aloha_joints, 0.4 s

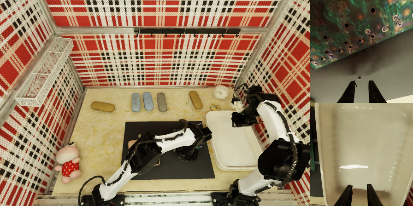R joints -12 92 86 -74 -3 -17, 314 -360 174, 16 2 -99, 9 -100 0, 19. L joints -63 136 116 -73 1 -34, 197 -96 33, -6 4 -100, -49 -87 0, 21. Camera -128 80 895, 64 -3 -77, -2 -100 1
[-1.100, 2.379, 2.026, -1.281, 0.023, -0.594, 0.23, -0.217, 1.613, 1.493, -1.299, -0.045, -0.305, 0.21]

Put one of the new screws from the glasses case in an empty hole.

[-1.100, 2.379, 2.026, -1.286, 0.023, -0.594, 0.18, -0.217, 1.613, 1.493, -1.299, -0.045, -0.305, 0.22]
